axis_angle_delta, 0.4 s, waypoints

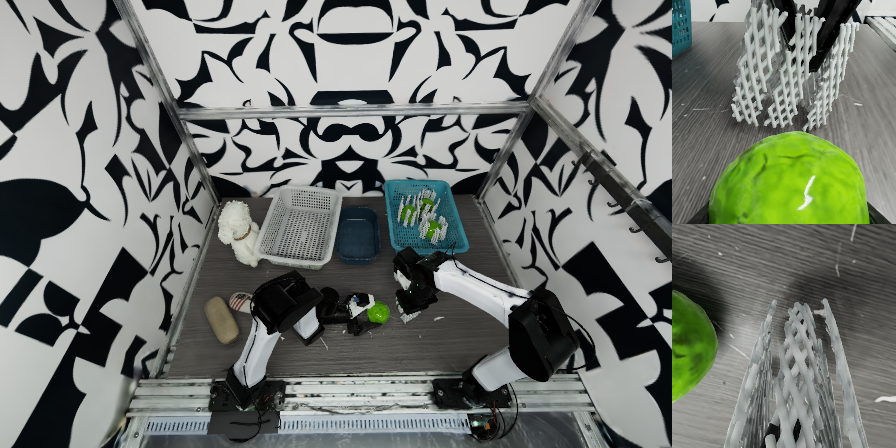R 216 -163 71, -1 3 -100, 30 -95 -3, 9. L 220 -61 25, 12 -96 -25, -99 -13 1, 67. Camera -127 63 907, 63 0 -78, -1 -100 0

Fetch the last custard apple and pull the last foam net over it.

right position: 1.0 -0.1 -1.1; rotation: -0.73 0.50 -0.47 0.5; gripper: 1.0
left position: 0.1 0.0 0.0; rotation: 0.89 0.44 -0.16 0.7; gripper: 5.8
